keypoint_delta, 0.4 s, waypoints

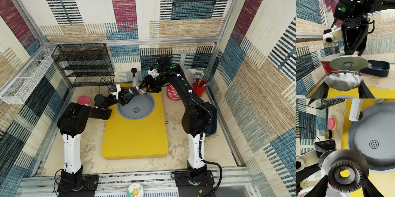R -36 592 573, -74 66 15, 67 72 16, 54. L -109 616 570, 93 -26 24, 29 16 -94, 46. Camera 853, -2 77 64, 100 2 0

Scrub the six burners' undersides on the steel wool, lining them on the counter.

R491497508516516510480479501 L500500500498499505501501495
